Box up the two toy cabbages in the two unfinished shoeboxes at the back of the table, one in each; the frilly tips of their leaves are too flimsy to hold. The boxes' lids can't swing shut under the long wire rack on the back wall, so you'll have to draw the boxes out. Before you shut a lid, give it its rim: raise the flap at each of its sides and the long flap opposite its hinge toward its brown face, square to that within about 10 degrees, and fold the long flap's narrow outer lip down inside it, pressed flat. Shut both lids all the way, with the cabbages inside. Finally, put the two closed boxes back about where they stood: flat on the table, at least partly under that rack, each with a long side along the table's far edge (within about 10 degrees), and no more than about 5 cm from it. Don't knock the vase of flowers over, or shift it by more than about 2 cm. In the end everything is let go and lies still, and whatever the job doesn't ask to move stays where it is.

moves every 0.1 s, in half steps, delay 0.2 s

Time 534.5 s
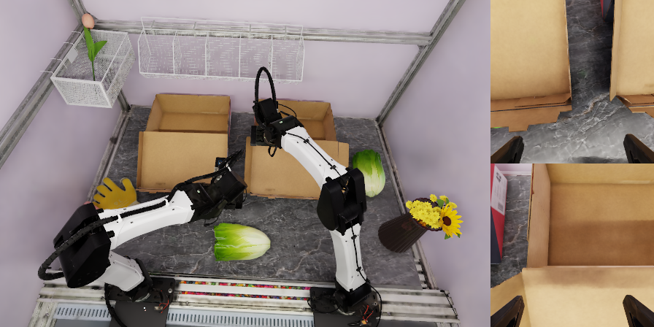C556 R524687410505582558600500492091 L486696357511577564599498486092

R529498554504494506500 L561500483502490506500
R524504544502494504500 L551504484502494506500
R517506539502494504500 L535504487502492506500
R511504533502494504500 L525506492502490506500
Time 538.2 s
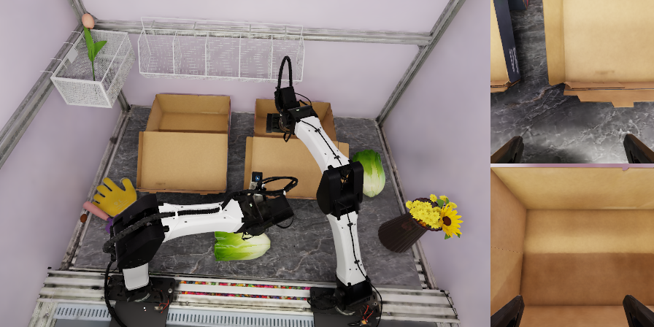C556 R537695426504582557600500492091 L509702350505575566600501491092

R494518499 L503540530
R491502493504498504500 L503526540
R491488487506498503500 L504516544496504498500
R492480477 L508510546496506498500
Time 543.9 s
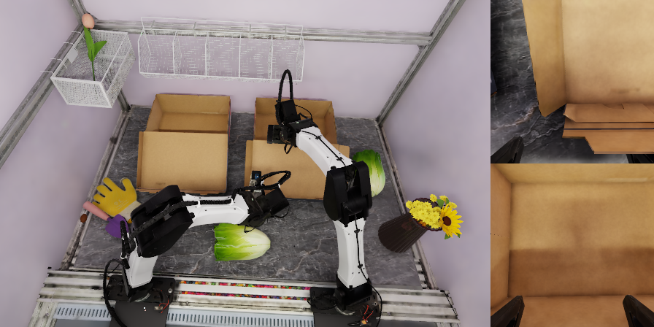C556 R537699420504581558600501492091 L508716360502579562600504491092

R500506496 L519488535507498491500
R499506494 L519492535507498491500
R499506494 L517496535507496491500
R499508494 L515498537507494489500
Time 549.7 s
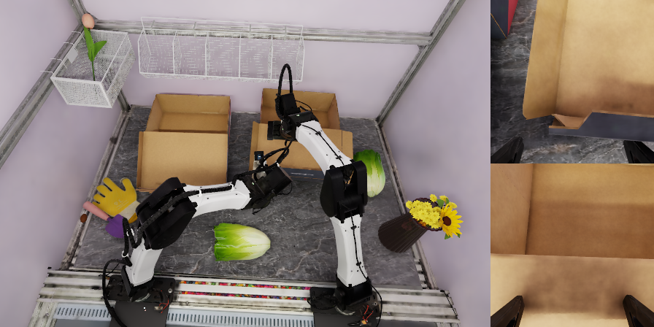C556 R537697421504585552600499493091 L515706377509569572600490497092

R557418491513494511500 L473520438474514524500
R577418483515494513500 L475506436476516524500
R583416485519492514500 L474500432474516526500
R587418481521490516500 L470498430474516526500
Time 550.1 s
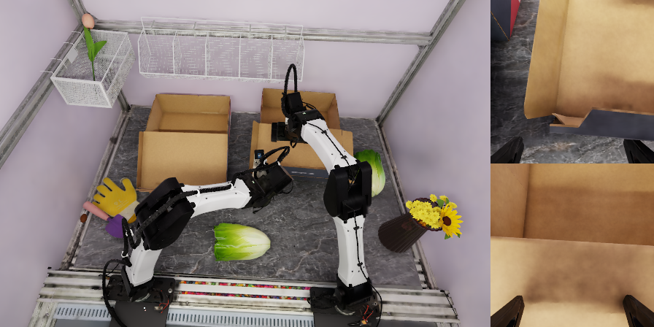C556 R542697416498589546600505496091 L515703377509568573599490498092

R585418487526490518500 L469504444472516526500
R583424489527488516500 L466512459470518527500
R579426489527486516500 L465522469468520527500
R572420494534484517500 L460540477462524529500
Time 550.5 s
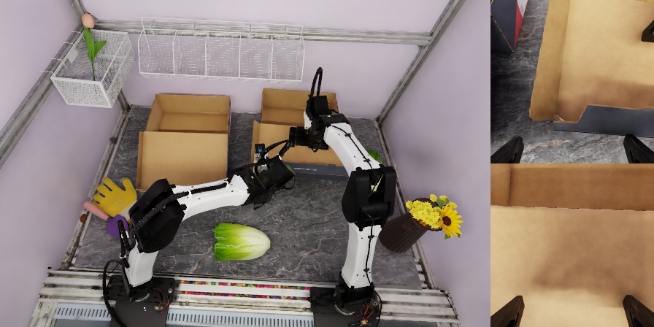C556 R557697406489591540599514497091 L516692378511565575599486498092

R570414496536482517500 L464554479458528530500
R570414498538482517500 L474558480456534528500
R572418498537480515500 L482564477456536526500
R572428494535478515500 L488574475454538526500
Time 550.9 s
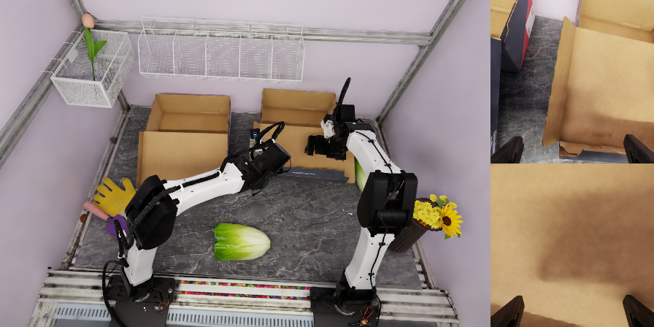C556 R569698399476590537597526500091 L513684387511564576599483500092

R568432492533478513500 L492584471452538528500
R546430500533480507500 L496598456452538530500
R538434503531482505500 L500612450450536530500
R535440505530482503500 L501620444448536530500
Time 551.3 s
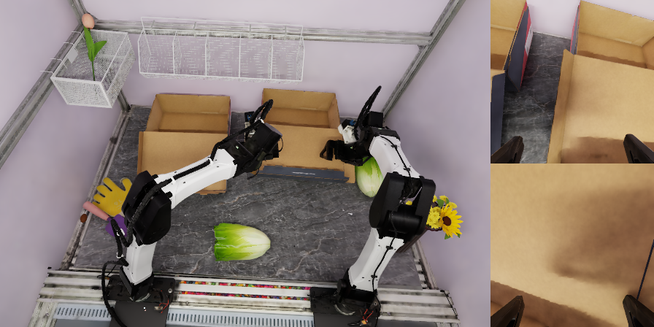C556 R581698394465586537593537504091 L511677396515562577598479497092

R535444505528484504500 L501616446450536530500
R539448509528488502500 L499612446452534528500
R535452513526488500500 L501612442452532528500
R530456518526488498500 L505614437452532528500
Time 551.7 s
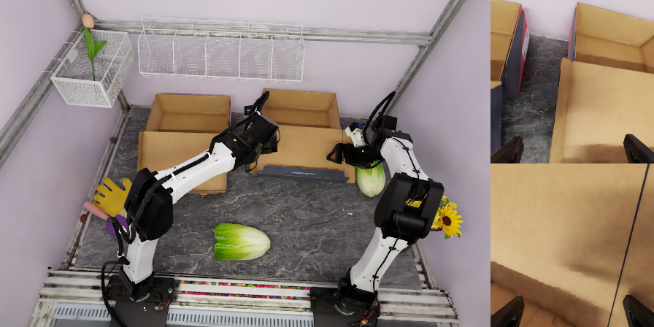C556 R584697390457583536590543509091 L510677399517564575598480495092

R528458522526490496500 L505616435452532528500
R530456524526492496500 L504618433452532528500
R532454523526492494500 L503616436454532528500
R534452525528492494500 L505614435454530526500
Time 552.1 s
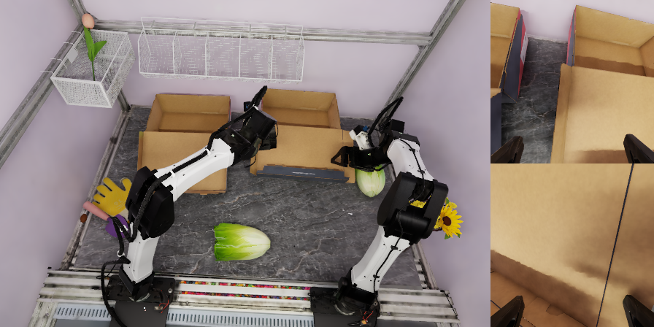C556 R586698388452581534587547512091 L510676401519565574598479493092

R528454528527494492500 L504616431454530528500
R524454528527496492500 L506616429454530528500
R521454530527496490500 L506618427454530528500
R521454532525496490500 L506620427454530528500
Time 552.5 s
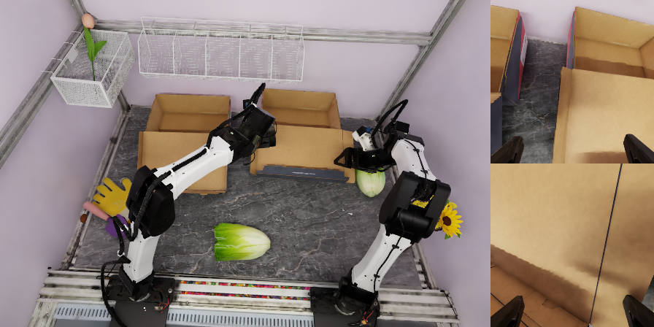C556 R587698387450580533586549513091 L510675403519565574598479493092

R521454532525498490500 L506620427454528526500
R521454532525498490500 L502610430458526524500
R518460529523498490500 L498588434463520519500
R514466523519500492500 L493562446469516515500
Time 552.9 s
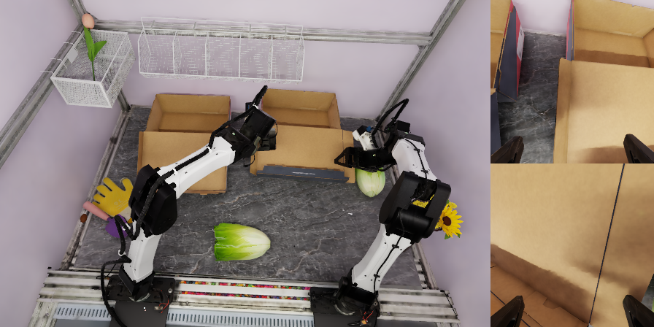C556 R588696388450579536587547516091 L510684400519572567598485488092

R509470515516500495500 L497538460479510510500
R505474508510500495500 L495524470485506507500
R502480504508500497500 L496516480490502505500
R500488502 L497510488494500502500
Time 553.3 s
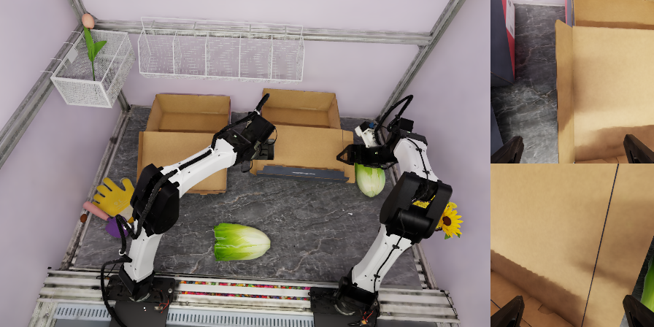C556 R590694391452578540588544519091 L510689395520578559598487484092

L498504496
R500504498
R498506496
R498506496
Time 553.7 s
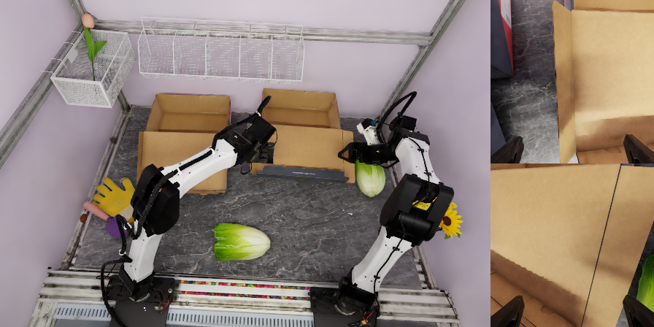C556 R590692391453577542588543520091 L510690393519580556598489483092

R500506496
R500506496
R500506496
R498504496
R498504496
R498504496
R498504496
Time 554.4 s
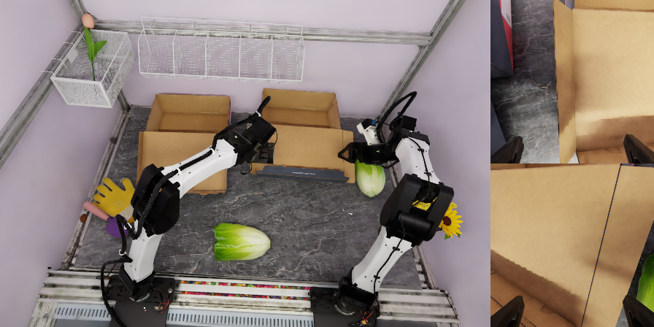C556 R590692391453577542588543520091 L510691393519581556598488484092

R500504496
hold
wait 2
L498500518501504486460
L493502535500506474460
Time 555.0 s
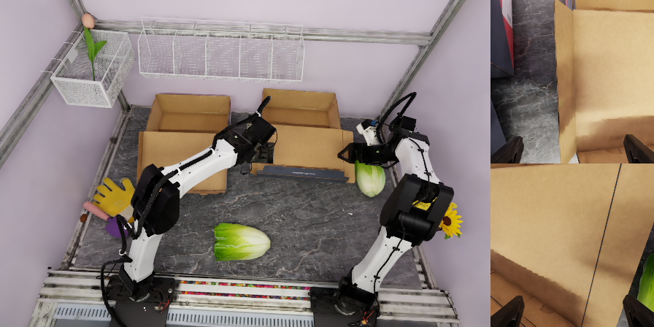C556 R590692391453578542588543520091 L510691394519580557598488484092

L490502547499510462473
L487484561502510452493
L495466565505512445500
L507454560509516443500
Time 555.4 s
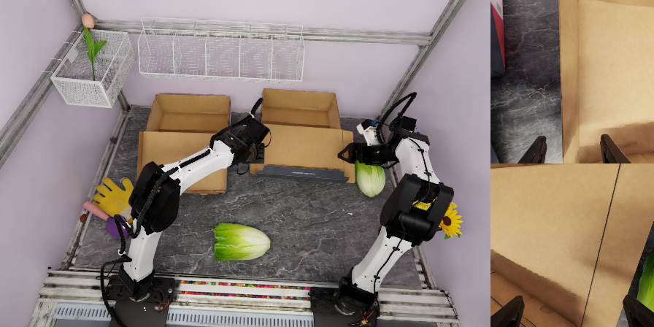C556 R590692391453578542588543520091 L507698399527580553596478485047

L524458546512518449500
L533466535511518459500
L536476525509516467500
L530480518508512477500
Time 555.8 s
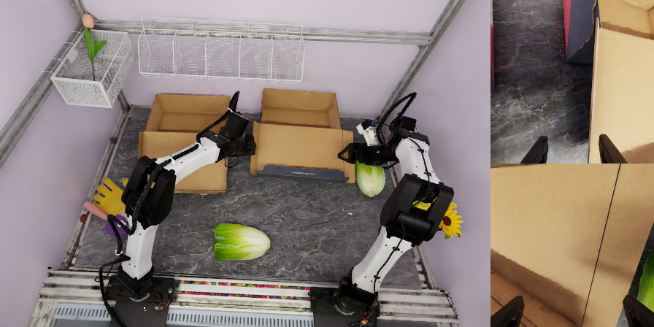C556 R590692391453578542588543520091 L507697407546571553588457482047

L519498514503508486500
L513506511501506490500
L511510509501504492500
L511508509501504492500
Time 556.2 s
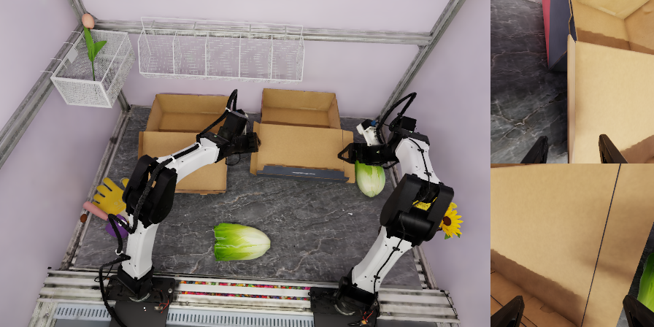C556 R590692391453578542588543520091 L510698408551567553585453478047

L511506509501504492500
L513506507501504492500
L512504505499504494500
L510500503499504494500
